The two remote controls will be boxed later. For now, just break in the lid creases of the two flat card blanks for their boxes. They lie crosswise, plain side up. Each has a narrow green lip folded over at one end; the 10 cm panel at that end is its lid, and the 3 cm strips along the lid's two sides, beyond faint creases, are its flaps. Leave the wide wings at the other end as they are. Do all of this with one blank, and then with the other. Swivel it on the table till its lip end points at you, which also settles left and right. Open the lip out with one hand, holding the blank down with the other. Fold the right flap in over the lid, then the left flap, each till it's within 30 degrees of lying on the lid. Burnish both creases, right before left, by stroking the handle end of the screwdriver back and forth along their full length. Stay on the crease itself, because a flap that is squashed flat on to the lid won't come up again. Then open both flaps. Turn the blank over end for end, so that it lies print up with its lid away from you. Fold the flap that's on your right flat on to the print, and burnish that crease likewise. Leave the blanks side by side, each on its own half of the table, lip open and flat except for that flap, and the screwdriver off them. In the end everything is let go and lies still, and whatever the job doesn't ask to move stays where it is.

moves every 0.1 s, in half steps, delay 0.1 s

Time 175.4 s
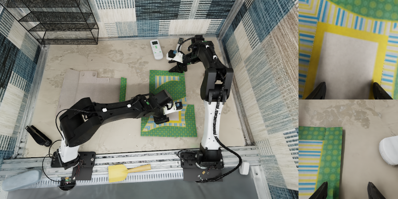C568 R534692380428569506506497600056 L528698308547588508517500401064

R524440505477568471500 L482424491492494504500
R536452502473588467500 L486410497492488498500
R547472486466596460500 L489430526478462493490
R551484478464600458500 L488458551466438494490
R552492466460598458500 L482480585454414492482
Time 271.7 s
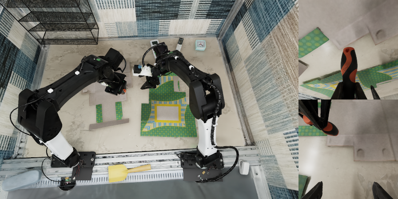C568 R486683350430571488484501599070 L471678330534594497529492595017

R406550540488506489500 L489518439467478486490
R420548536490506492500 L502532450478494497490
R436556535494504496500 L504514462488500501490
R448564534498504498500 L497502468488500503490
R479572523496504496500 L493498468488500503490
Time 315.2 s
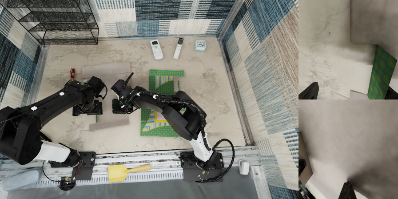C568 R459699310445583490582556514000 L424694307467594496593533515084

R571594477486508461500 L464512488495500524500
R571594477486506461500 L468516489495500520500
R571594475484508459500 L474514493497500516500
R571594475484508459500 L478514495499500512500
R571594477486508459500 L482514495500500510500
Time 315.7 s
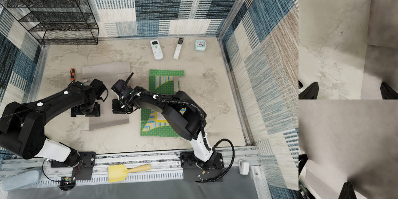C568 R459699310445583490582556514000 L421695306461592494591540514084

R571594477486508459500 L482516493498500510500
R555578482487506467500 L482506493498500510500
R541560488491506476500 L482496495498500510500
R506508500498502496500 L483470485491502512500
R475456513503500514500 L481442477487506513500
R492448508500502504500 L498418494496522502500
R510440502498504494500 L519402519508536490500
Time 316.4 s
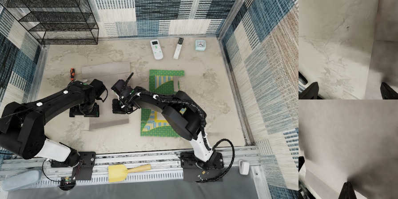C568 R459699310445583490582556514000 L420692304458590490590543511084

R502414508500504500500 L545430522521564475495
R487388519503504512500 L563466515527588467495
R456396550507502530500 L570494495526600465493
R432416577506502544500 L577502489524602463500
R445470576502502540500 L586496496526604459494
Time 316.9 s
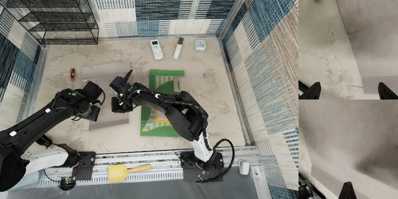C568 R457691314442580489580559512000 L429685302480596521591526468076

R461522566501504530500 L590492496528604457500
R478532533499502516500 L590490496530604455494
R483514511501500512500 L590486494532604455495
R478480505503498512500 L594480492536608454493
R472462509505498514500 L597474490538610452500
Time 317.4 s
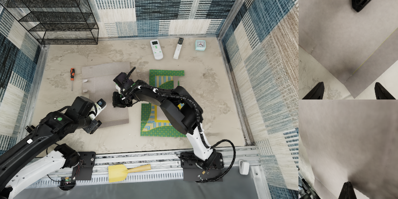C568 R457699319440579488579561508000 L440686297516593533567515428067

R472460509505498514500 L596468492542608450494
R472460509505498514500 L597464490546608450500
R472460509505498514500 L586470500546596452494
R472460509505498514500 L576474507546584456500
R472460509505498514500 L555498514535554468500
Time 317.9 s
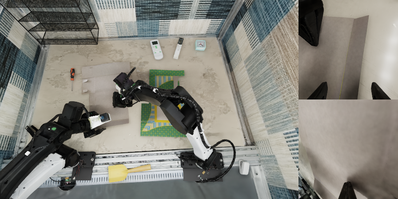C568 R457699319439578488578562509000 L451689293555579527524516404058

R473460511505498514500 L537518518527532477500
R477466511503498512500 L526526507517518485500
R486474507504500508500 L518520503511510488500
R494484504 L521490513515508489500
R500492502 L521474519515506489500
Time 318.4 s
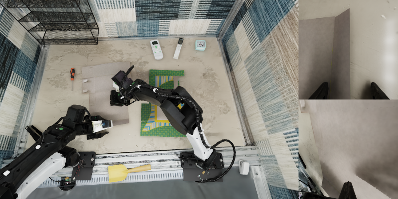C568 R453695320435575489575566510000 L451698290557579522518514403058

R502494500 L521468521515506489500
R502494500 L519470521515506489500
R502494500 L519470521515506489500
R502494500 L519470521515506489500
R502496500 L519470521515506489500
L519470521515506489500
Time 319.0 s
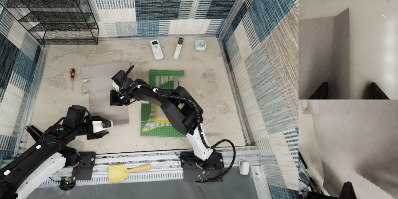C568 R453694320434575490574566511000 L451698291558579523518515403058

R502504498 L519470519513506489500
R504506498 L515474515510504490500
R504506498 L511480513508504492500
R504506498 L506490506506502496500
R504506498
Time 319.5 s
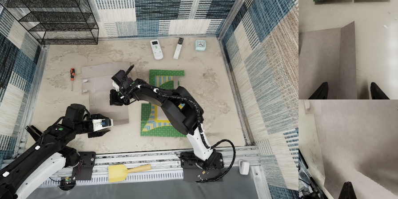C568 R453694320435575490574566511000 L454694293562574526516520403058

R502504498
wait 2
L498502498
hold
L498502498
L498504498
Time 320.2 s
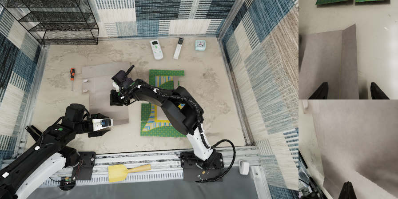C568 R454694320435575490574566510000 L454693293562573526516521404058

L498504498
L498504498
R504518510 L498512500500504496500
R505534518498504498500 L496520504502508490500
R503542514498502498500 L496526500500506492500
R504550506 L498526492498504496500
R514570501494502492500 L504518492502504498500
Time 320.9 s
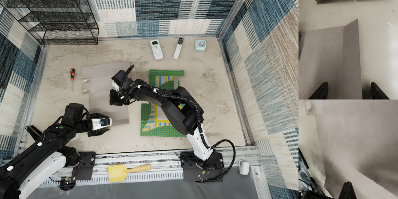C568 R453694321433574491573567512000 L453697294564573525516519403058

R524592495491502486500 L506512498506504496500
R551622482483504469500 L504516500508504498500
R575640469478506455500 L502520502510504500500
R582634466478506453500 L499508522512500501495
R594650456472506447500 L492496544512496503495
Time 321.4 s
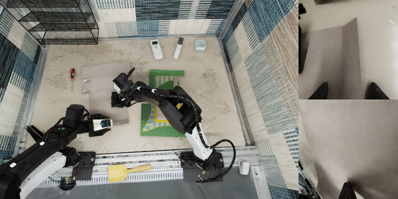C568 R454699319435575489575566510000 L454697295565570528515525404056

R582634464476506453500 L486494541510494502495
R571618471480506457500 L484490535508492504500
R569618471480506459500 L491488522506496504494
R571618469480506457500 L491486520504498504495
R571618469480506457500 L493484520504500500491
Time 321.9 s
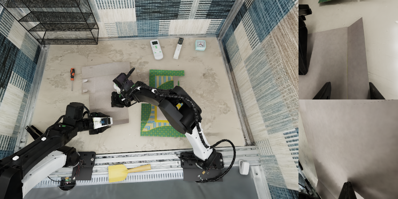C568 R454699319435575489575566510000 L453696298566570528515525404046

R571618471480506457500 L495484520502502498493
R571618469480506457500 L495494512498502496488
R571618469480506457500 L498500506494502494491
R555598476483504467500 L496512496494500496487
R539578484487504475500 L496518490494500496491
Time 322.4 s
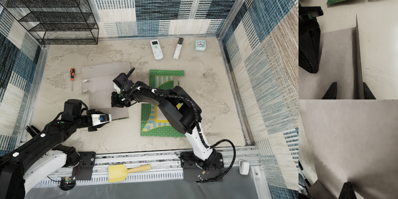C568 R454699319435575489575566510000 L452696301566569529516525404030

R504514500496500498500 L501520480496502498483
R469448517507496518500 L505526470496504498487
R485444513504498510500 L503518478496502498481
R502438506500502500500 L500506492498500498487
R510428504500500498500 L498498498
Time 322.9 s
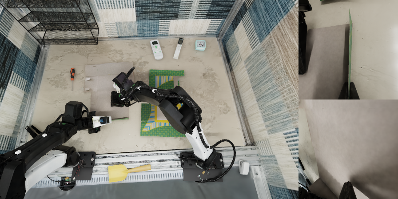C568 R453694320434574490573567511000 L452698299567569527514524404003

R514426505498498498500 L498496498
R542430508496496496500 L499490486492500502500
R572434511494492494500 L497488476488502501500
R593422520494494496500 L495472472486500503499
R603408535496496498500 L493462468484500505499
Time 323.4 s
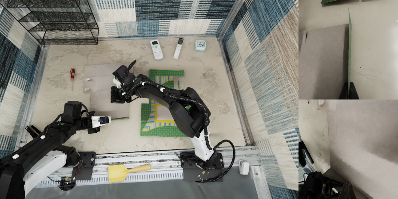C568 R460682321435575490574566511000 L452695298567570527514523404003

R580414536500498502500 L495442474490500504499
R557422533502498506500 L495430482494500504499
R527466515498498502500 L496430492500498502499
R506502500494496500500 L500434500504498502499
R498514494494494498500 L498466500502498502499
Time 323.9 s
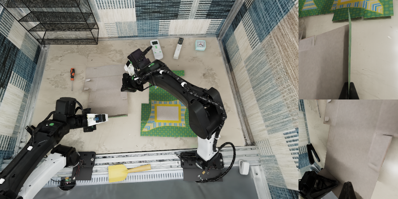C568 R471669329433574494573567511000 L453679298567567530514529405003

R498514496494496500500 L496492502
R498514496494496500500 L494508500494496502499
R498514494494496500500 L494510500494496502499
R498514496494496500500 L496506500
R498514496494496500500 L496506500
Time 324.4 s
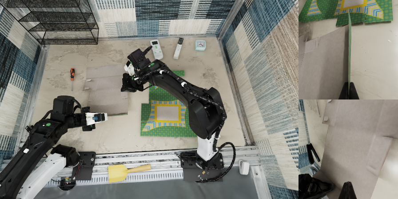C568 R471669329433574494573568511000 L453677298568567531513530405003

R498514496494496498500 L494506500
R500516498494496498500 L496506500
R500514500 L496506500
R500506500 L496504498
L496504498
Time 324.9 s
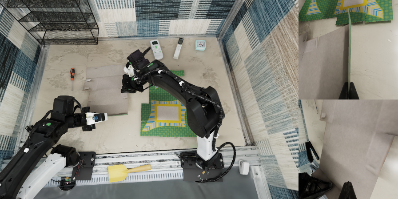C568 R471672328434574490573567510000 L453678298567568530513529405003

R500494504 L496504500
R500496504 L498502500
hold
hold
hold
